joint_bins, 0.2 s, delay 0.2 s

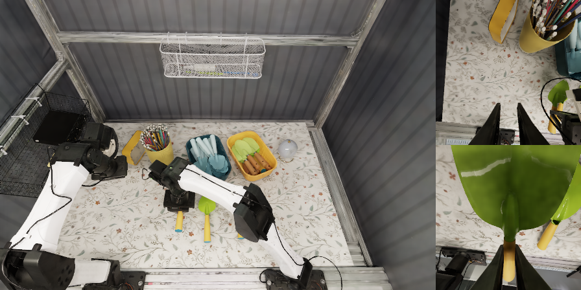R joints 59 132 124 -81 -7 58, 217 93 95, -11 9 -99, 1 -100 -9, 19. L joints -4 79 83 -73 -2 -12, 301 291 225, 36 0 -93, 14 -99 5, 28. Camera -106 -40 893, 62 -1 -79, -1 -100 0

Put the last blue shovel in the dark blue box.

128 137 129 130 128 127 0 134 127 101 147 129 129 77
